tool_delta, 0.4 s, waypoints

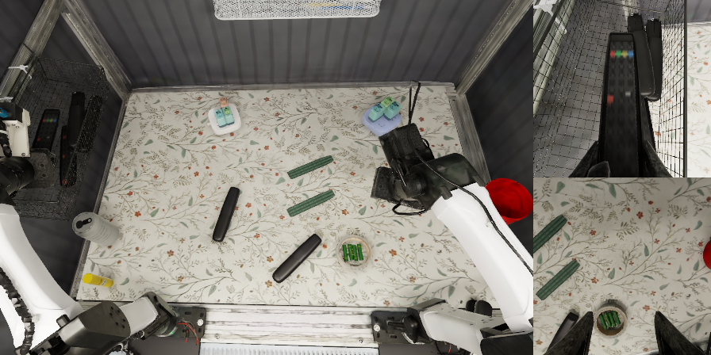R 246 677 279, 10 94 33, 96 0 -29, 55. L -492 525 302, -26 71 66, 96 24 12, 35. Camera 868, -6 90 43, 100 6 0

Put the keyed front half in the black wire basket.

R500499500500499500501 L499500501499500500519
